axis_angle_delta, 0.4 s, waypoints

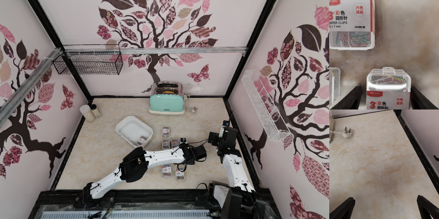R 299 -382 130, 73 -19 -66, -25 -97 0, 93. L 214 -166 14, 35 0 -94, 0 -100 0, 68. Camera -129 -60 899, 64 0 -77, -1 -100 -1

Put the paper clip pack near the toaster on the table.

right position: 0.0 0.0 0.0; rotation: 0.17 0.73 -0.66 0.1
left position: 0.4 1.8 11.6; rotation: -0.56 -0.33 -0.76 9.6; gripper: 6.9
